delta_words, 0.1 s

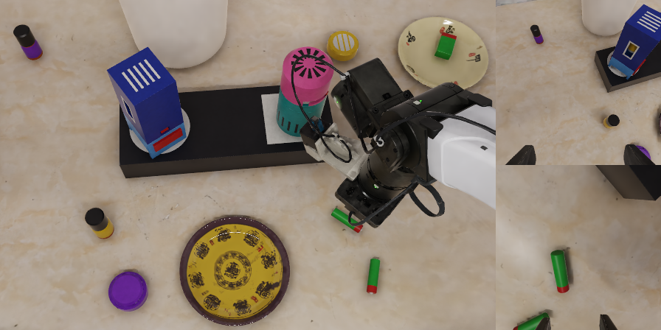R 171 665 254, -1 100 8, 66 -5 75, 35. L -284 471 194, 15 67 73, 98 0 -20, 62. Camera 745, 2 91 42, 100 -2 0

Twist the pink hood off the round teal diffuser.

R left 7 down 13 near 6 tipnear 4 ccw 4 close 1 L right 0 tipaway 0 close 1
